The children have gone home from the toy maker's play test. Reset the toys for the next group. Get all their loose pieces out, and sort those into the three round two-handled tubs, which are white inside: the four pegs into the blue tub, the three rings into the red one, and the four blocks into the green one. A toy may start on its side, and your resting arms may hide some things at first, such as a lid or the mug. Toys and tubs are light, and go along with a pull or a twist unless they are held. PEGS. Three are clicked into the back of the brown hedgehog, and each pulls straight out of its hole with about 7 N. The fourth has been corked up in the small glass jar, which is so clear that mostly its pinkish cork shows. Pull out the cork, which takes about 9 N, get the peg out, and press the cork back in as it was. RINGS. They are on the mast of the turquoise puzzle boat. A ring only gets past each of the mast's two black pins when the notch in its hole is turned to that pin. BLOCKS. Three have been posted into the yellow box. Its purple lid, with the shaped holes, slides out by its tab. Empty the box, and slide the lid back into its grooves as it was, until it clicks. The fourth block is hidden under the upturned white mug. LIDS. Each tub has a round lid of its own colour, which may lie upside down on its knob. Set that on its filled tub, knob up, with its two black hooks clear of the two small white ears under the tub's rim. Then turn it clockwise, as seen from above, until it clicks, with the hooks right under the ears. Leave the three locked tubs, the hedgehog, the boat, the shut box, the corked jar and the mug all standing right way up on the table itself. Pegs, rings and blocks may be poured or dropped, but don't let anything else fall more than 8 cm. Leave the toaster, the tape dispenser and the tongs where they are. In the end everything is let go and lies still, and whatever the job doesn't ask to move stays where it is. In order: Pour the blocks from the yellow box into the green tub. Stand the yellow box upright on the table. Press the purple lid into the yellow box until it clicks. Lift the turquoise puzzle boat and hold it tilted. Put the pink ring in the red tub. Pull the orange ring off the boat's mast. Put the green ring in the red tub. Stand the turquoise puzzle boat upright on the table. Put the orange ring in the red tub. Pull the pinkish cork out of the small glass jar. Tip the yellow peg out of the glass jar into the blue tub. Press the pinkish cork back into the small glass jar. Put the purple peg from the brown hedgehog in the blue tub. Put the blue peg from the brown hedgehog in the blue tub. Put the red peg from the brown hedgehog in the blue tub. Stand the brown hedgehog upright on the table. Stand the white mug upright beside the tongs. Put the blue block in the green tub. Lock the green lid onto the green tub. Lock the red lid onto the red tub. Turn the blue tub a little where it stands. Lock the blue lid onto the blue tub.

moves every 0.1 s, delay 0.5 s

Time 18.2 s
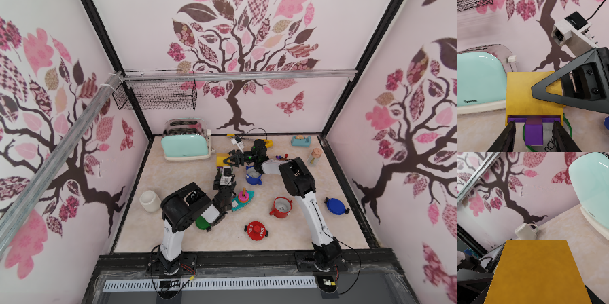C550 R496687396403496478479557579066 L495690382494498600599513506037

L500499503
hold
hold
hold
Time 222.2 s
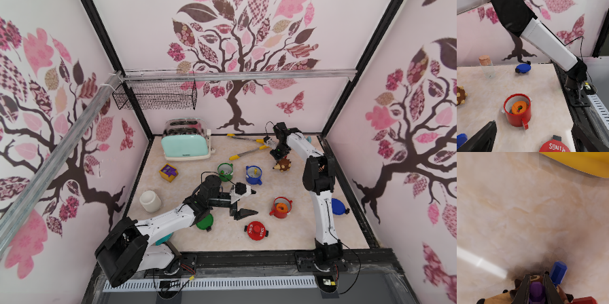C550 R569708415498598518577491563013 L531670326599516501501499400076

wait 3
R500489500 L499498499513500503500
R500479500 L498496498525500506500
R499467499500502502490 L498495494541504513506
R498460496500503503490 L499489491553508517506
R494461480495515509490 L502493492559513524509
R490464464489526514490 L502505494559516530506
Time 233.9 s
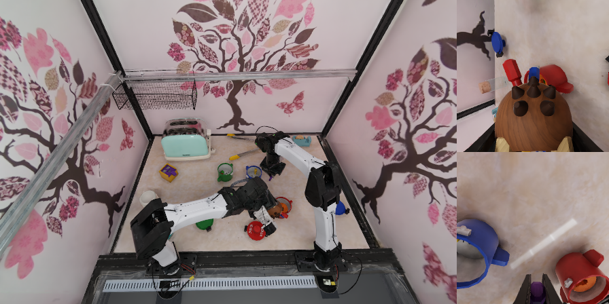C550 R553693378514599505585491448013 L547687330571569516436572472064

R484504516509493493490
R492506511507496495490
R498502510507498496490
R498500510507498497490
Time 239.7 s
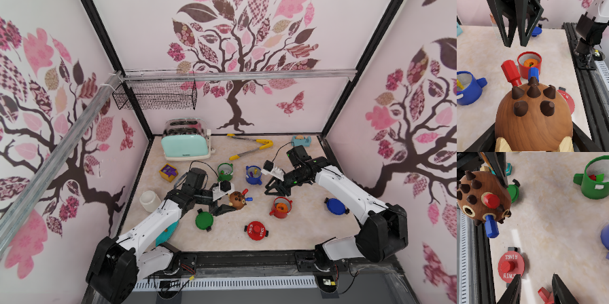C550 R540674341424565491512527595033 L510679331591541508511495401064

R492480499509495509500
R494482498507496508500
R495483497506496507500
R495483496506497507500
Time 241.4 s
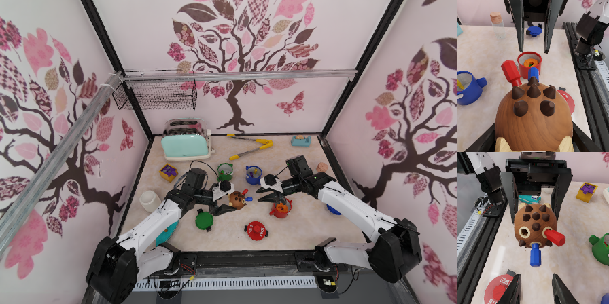C550 R531668334413548487485499599033 L510679331591541508511495401064

R491510508502504499500
R495507509501504499500
R499506508500504498500
R500506507500503498500
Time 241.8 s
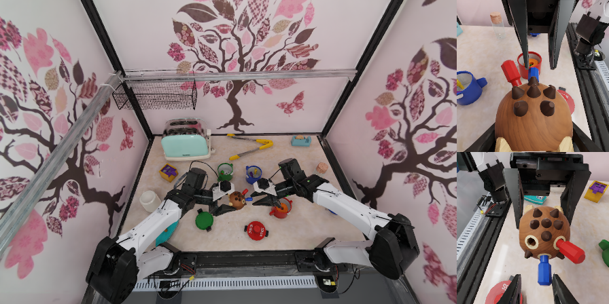C550 R525673331415550484482501598034 L510679331591541508511495401064

R500506506500503497500
R500506506499503497500
R500506505499503498500
R500503504
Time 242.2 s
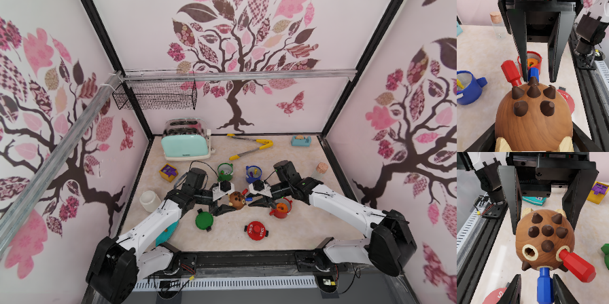C550 R522674332414550485482499598034 L510679331591542508511495401064

R500501502
hold
hold
R500501499500500500467
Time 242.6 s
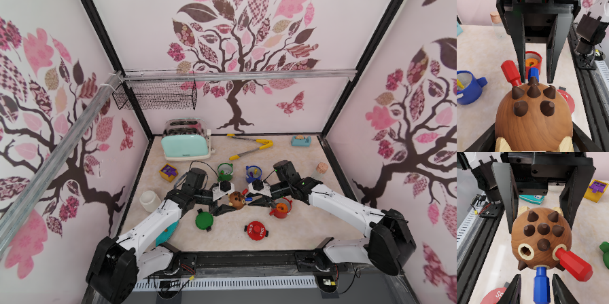C550 R522675333415551486484500599034 L510679331591542508511495401064

R501501499500499500467
R501501499500499500486
R500500499500499500488
R501501499500499500487
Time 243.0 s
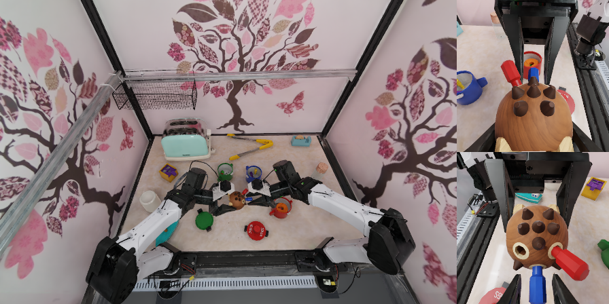C550 R522675333415551488485500599034 L510679331591541508511495401064

R501500499500500500487
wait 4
R502502501500501499490 L498503502500499501490
R504504503499502498490 L496506503499497502490
R507505504499503497490 L495508504499496503490
R509507505499503496490 L493510505498495504490
R511507504499503496490 L493510505498496504490
R514507504499503496490 L493511505498495504490
R517505503499503497490 L494510504498496504490
R518503501499501498490 L495508502498497503490
R516499496499498499490 L499503498499500500490
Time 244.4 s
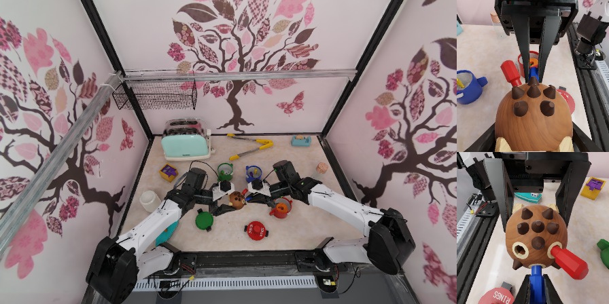C550 R522675334415551488485499599014 L509679331590542508511495401064

R513493494500496502490 L502500496499502499490
R512489495501496503490 L504497495500503498490
R510486495501497504490 L505495494501504497490
R506487497501498504490 L505495494501504497490
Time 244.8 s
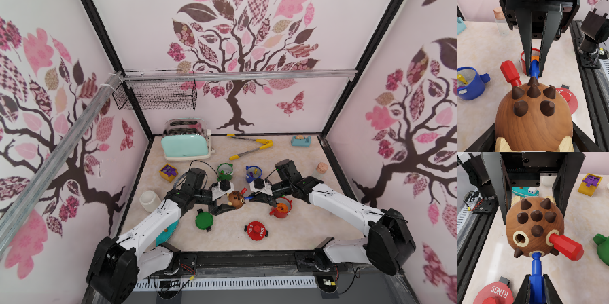C550 R526677335416554490488500599014 L508680333589544511515495401064

R503488498501498503490 L505496494501504498490
R501489499501498503490 L504497494500503498490
R500490500502499503490 L503497494500503498490
R499489501502499503490 L503497495500503498490
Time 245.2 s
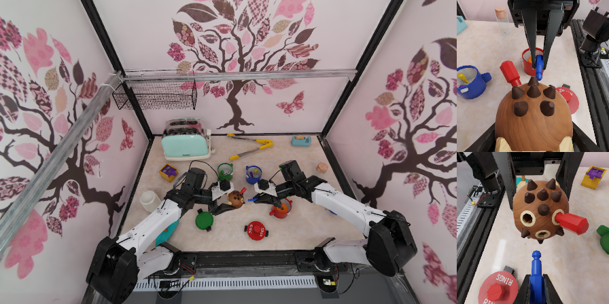C550 R530678334417554487486502599014 L508680333589543511515495401064

R499489502502500503490 L503497495500503498490
R499490502502500502490 L503498495500503498490
R499491502 L502498496
R499494502 L502499497
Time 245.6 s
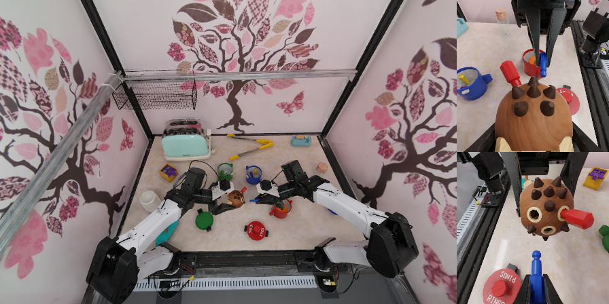C550 R531677333417553486485502599014 L508680333590543511514496401064

R500497501 L501500498
hold
hold
hold
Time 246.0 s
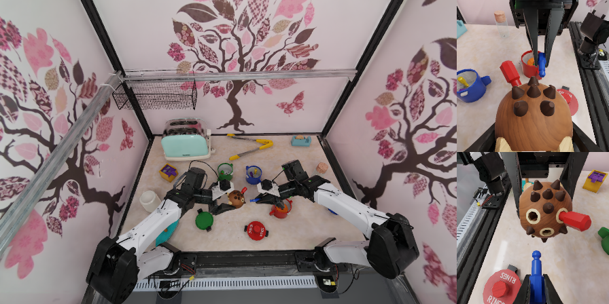C550 R531675333416552486484501599014 L509679332590541510513496401064

R502503513499505495490
R504505526498510491490
R507509541497515486490
R509515549494519482490
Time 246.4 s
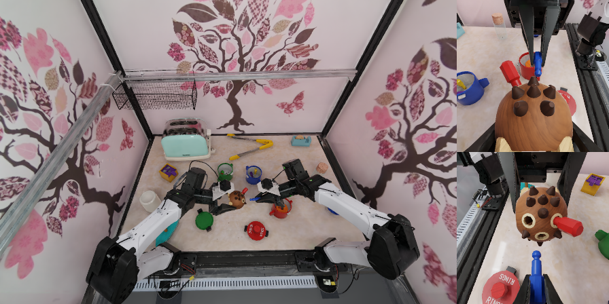C550 R531675334415552487484500599014 L509679332591541509512496401064

R513521557492524478490
R515523563491527475490
R518527571491530473490
R519530575492532472490
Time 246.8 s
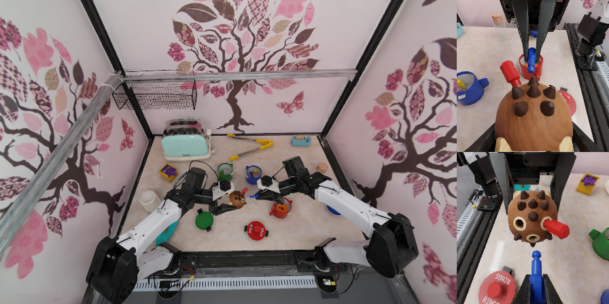C550 R531672339417555492490499599014 L509679332591541509512496401064

R519536572492531473490
R518540566493529475490
R515546550494523480490
R512549537495518484490
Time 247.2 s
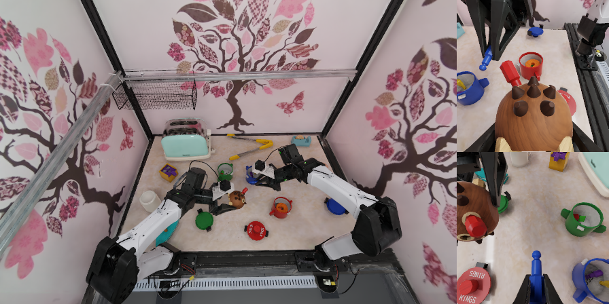C550 R532674359428569506512504599014 L509679332591541509512496401064

R510545521497512489490
R506536515499508493490
R504523510501505496490
R503518506501503497490
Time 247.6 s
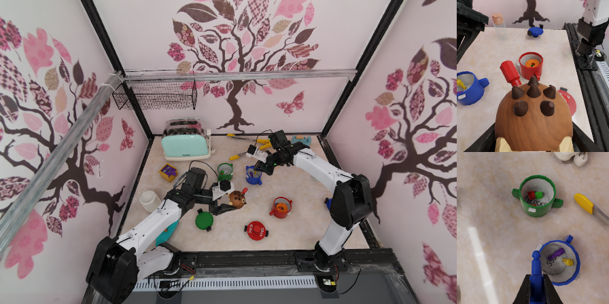C550 R533683381448583518537504593014 L509679332591541509512496401064

R503518503500503497490
R504518502499503496490
R504517502499503496490
R504517501499502496490
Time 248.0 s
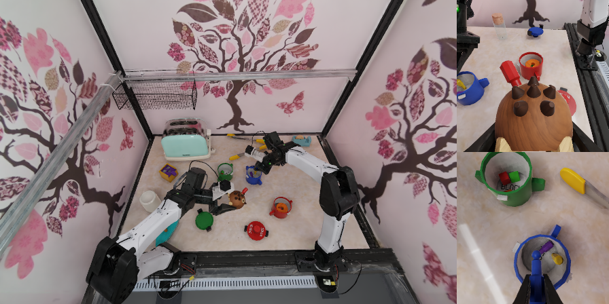C550 R534691385455587519545503589014 L509679332591541509512496401064

R503515501498502497490
R502512500498501498490
R501505501
hold
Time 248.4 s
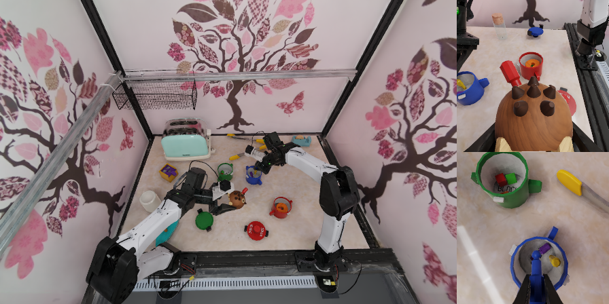C550 R535692386455587521545502589014 L509679332591541509512496401064

hold
hold
hold
R499499499500500500522
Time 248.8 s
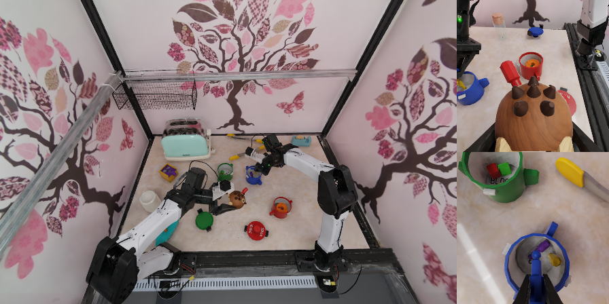C550 R536696386458589520547503588014 L509679332591541509512496401064

R499499499500500500522
R499499499500500500518
hold
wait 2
R500488499500499500500 L494507500500503501490
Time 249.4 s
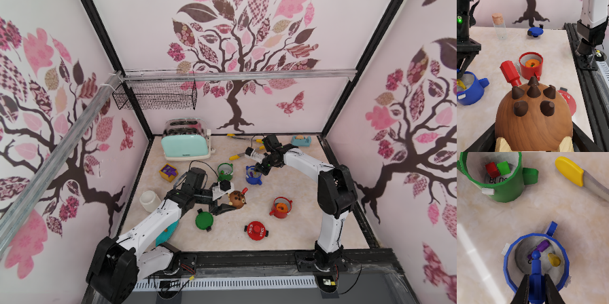C550 R536696386458589520547502588034 L509679332591541509512496401064

R500478498500498500500 L489514501500506502490
R494464482498481504500 L489526503493508506490
R487453466496465507500 L491536506486509509490
R484454444492450514500 L504531506484510509490
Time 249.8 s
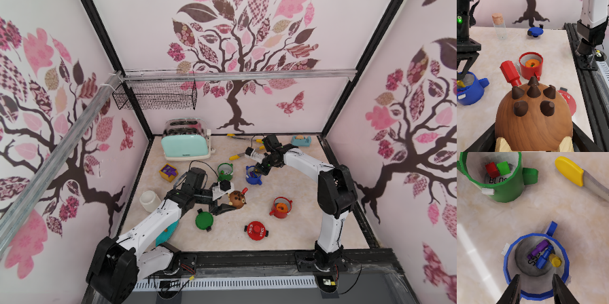C550 R536696386458589520547502588034 L509679332591541509512496401064

R485460428489443519500 L514522504486510508490
R489474418486445524500 L518509500490509505490
R491482414485449529500 L519502498493508503490
R492488422485460529500 L511500497495505501490
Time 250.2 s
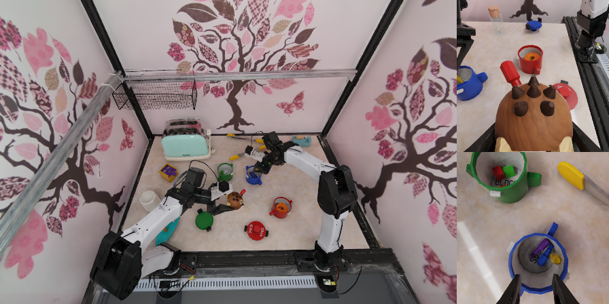C550 R534689384455588514537504593034 L507686333588547503508491401064

R494491431486469529500 L504500498496502501490
R496493447488480523500 L500500498496501501490
R498491460490487518500 L500500498496501501490
R498489475494493512500 L500500498496501501490
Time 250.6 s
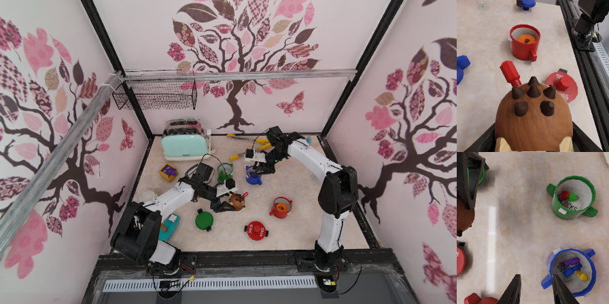C550 R531679366441579481485513598034 L511692335584553490501481402064

R499487484496496509500 L500499499497501500490
R499488488496498506500
R500488489496499505500
R501489490496499504500 L501499498
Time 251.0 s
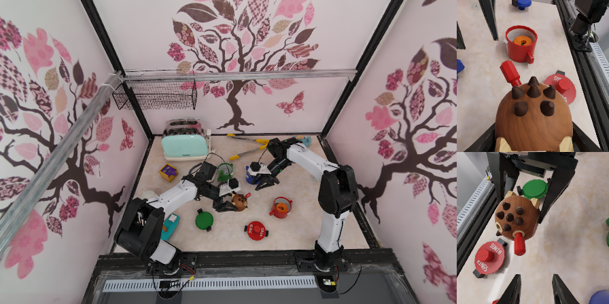C550 R530681350435562456458519589034 L512693335584553489499480402064

R501490490495500503500 L501499498
R501491491496500502500 L501499499
R501493494497500502500
R501494496
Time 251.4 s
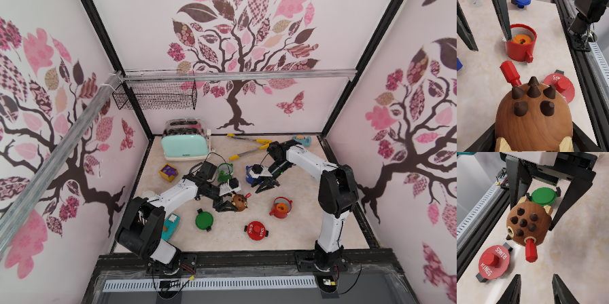C550 R530680349434559454455517588034 L512693335583554487499478402064

R501496499
hold
hold
hold
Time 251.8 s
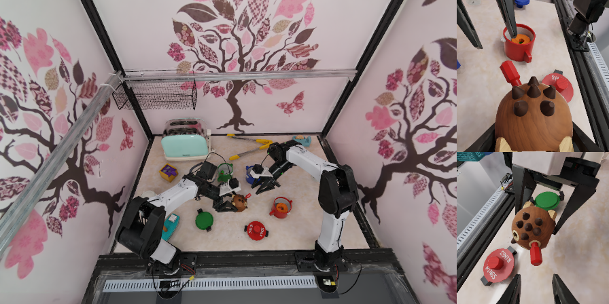C550 R530679347433556452454519587034 L512693334584553486499477403064

hold
R494505499503498496500
R487509497505496493500
R483514495505496493500
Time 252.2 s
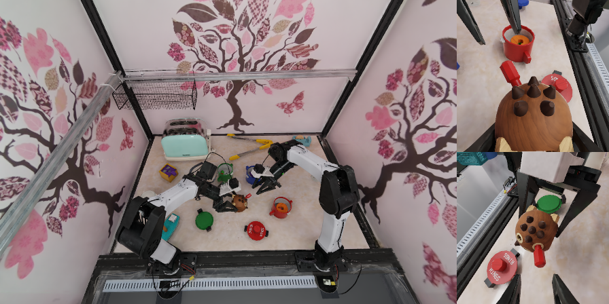C550 R530677346432555451454520586034 L512692334584553486498477403064

R480517493505496494500
R483517495505498496500
R487517497504499497500
R492512500504500498500
R494507503504500498500
R497505503504500498500
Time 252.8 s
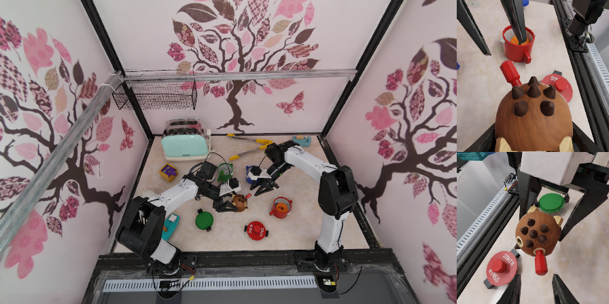C550 R526679344436558450451519585034 L512692334584553486498477403064

R497504502503500498500
R497504501503500498500
R498504501503500498500
R498504501
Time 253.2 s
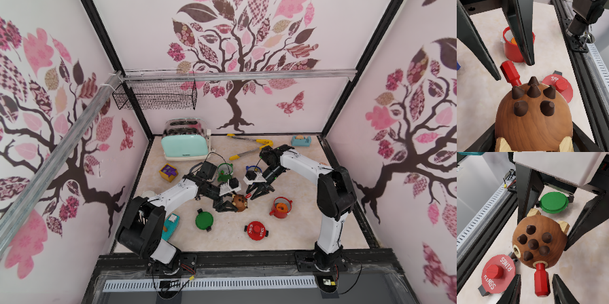C550 R524682342437559450451519585034 L512692334584553486498478403064

R499503501
R500502501
R500502500
hold
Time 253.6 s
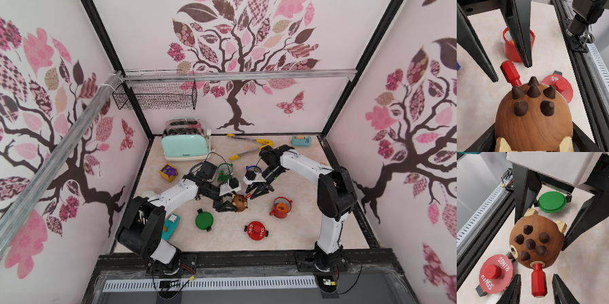C550 R524683343437560451451518585034 L512692334584553486498478403064

hold
R500499499500500500466
R500499500500500500466
R500499500500500500486
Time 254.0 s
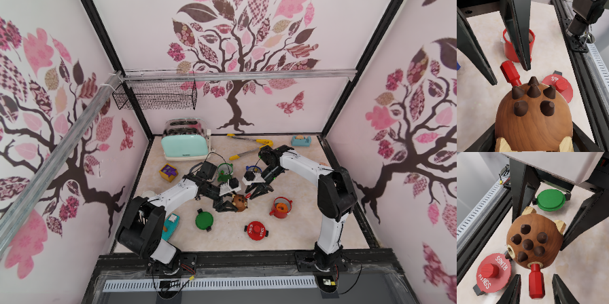C550 R523683343438562452451517586034 L512692334584553486498478403064

R500499500500500500487
R500499500500500500487
R500499500500500500487
hold
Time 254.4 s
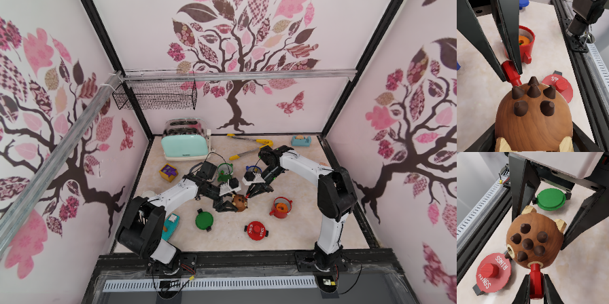C550 R523684343438562452451517586014 L512692334584553486498478403064

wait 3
R502499503 L497506498498499503490
R504499505502501499490 L494511496496498505490
R507499508503502499490 L492516494495498507490
R509498511503502499490 L490520492493497509490
R511496511504502499490 L489521491492498509490
R512494513504502499490 L489521490491497510490
R515492513503501500490 L490518491492498509490
R517490514 L490516491493498508490
R517489512501501502490 L492511492494499507490
R511489509500499504490 L497503495497499503490
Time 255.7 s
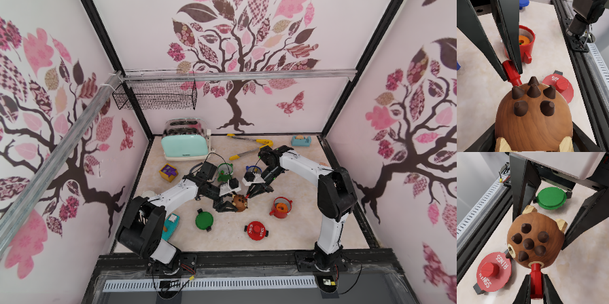C550 R524684343439563452451517585014 L513693334584552487498478402064

R508492502497498503490 L501494502502500499490
R506494500495498502490 L504488506505500497490
R505498500495499502490 L504489506505500497490
R503501501495499502490 L503489505504500498490
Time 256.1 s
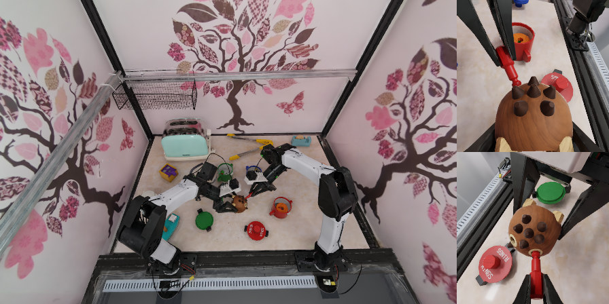C550 R528682346439565455453516587014 L512695333583554485499474403064

R502504501495500501490 L502490504503500498490
R500504502495500501490 L502490504503500498490
R500504503496501501490 L502490504503500498490
R500505503496501502490 L502490503503500498490
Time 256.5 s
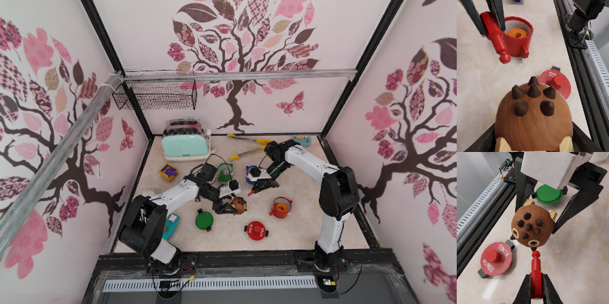C550 R530679346439564454451514586014 L512695333583554485499475403064

R500504503497501501490 L502490503503500498490
R500502502 L502491503
L502492502
L501495501
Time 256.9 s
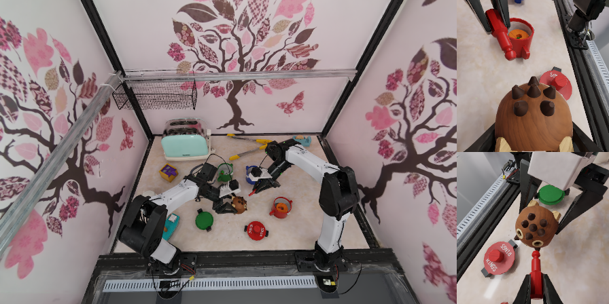C550 R530679346439564453450516585014 L512695333583554485499475403064

L501498500
hold
hold
R504502511498505492490
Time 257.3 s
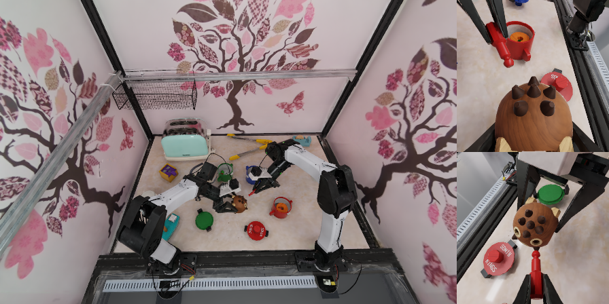C550 R530680347438562451451518585014 L512693334583553486498477403064

R507504521497511484490
R511507539496520475490
R516511548496527469490
R519514560496536466490
R521517566497543464490
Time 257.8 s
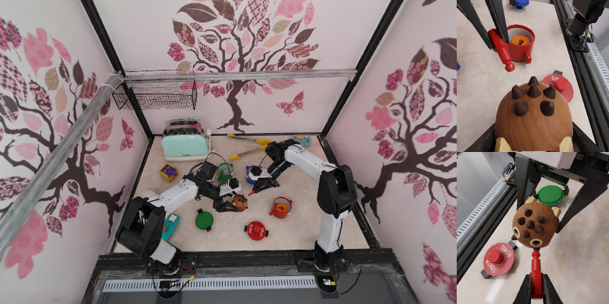C550 R530679347438562452451518585014 L512692334584553487498478402064

R519521567500544468490
R516524566503543473490
R512530555505535481490
R508534548507528487490
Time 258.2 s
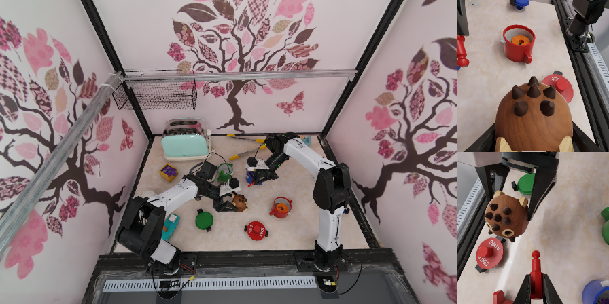C550 R531679361444574463474527593014 L512692334584553487498478402064

R505531535507518492490
R504530525506512494490
R503522518505507496490
R503514514505505497490
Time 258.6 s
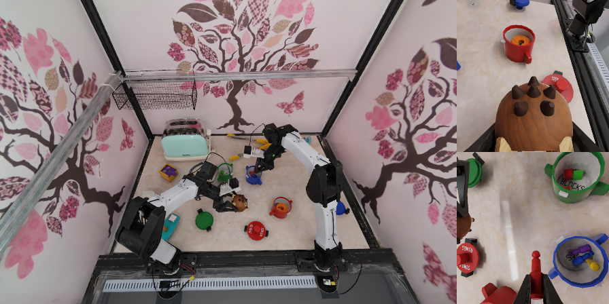C550 R534685378455587482517529594014 L512692334584553487498478402064

R502508513505503498490
R502507511504503498490
R503507509504503498490
R503507509503503497490
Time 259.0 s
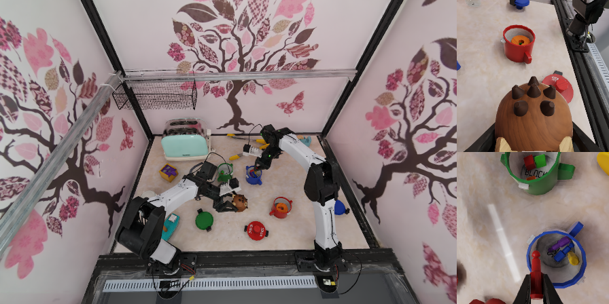C550 R534692384458590489531526592014 L512692334584553487498478402064

R503505507503502498490
R502502506502501499490
R501501503
hold
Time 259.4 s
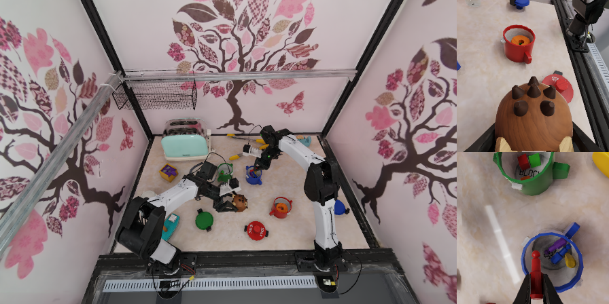C550 R534693385458590491532524592014 L512692334584553487498478402064

hold
hold
hold
R499501499500500500522
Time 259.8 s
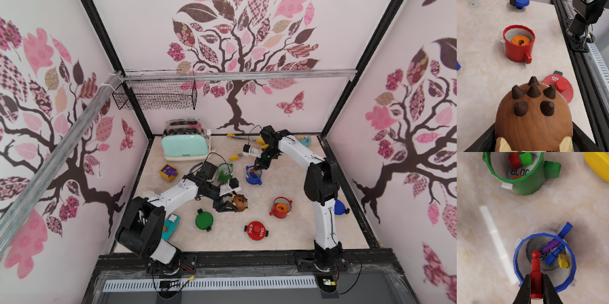C550 R535694387459591494534521592014 L512692334584553487498478402064

R499501499500500500522
R500501499500500500517
hold
hold
hold
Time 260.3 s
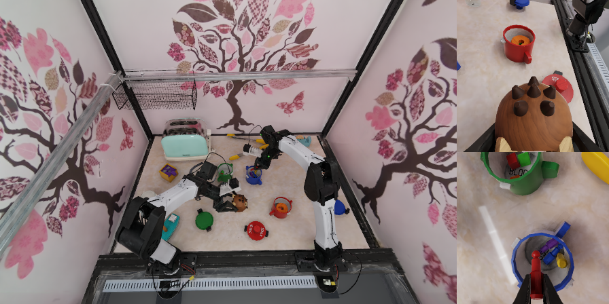C550 R535694387459591494534521592016 L512692334584553487498478402064

R500490500 L506502510498495501490
R500481500 L513502521496489501490
R509475499500494504515 L526503539496483499490
R517471498501488508515 L536505554498478497490
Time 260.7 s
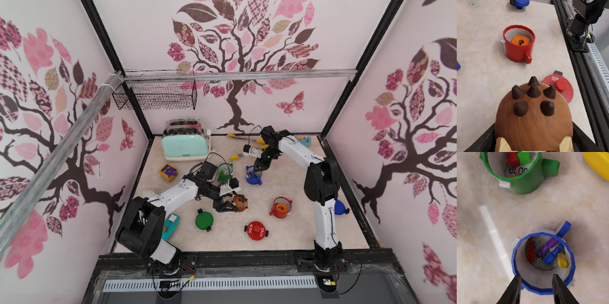C550 R535695387459591494534521592034 L512692334584553487498478402064

R527477491499481514524 L539503560501478494490
R530481484498476518517 L538497561505479491490
R523480475498473525525 L531491553508484491490
R513479467499471530516 L526489544509488491490
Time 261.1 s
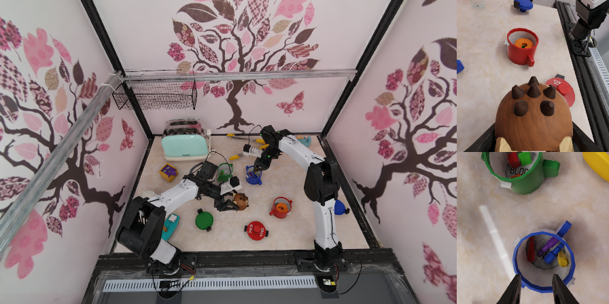C550 R535692388459591495534521592040 L515692337585551490504474403064

R499478456500472534523 L517490533508491494490
R490478448500475537515 L510492524507493496490
R482475447502481535508 L506494518506495499490
R477466453506487532500 L505497516505496500490
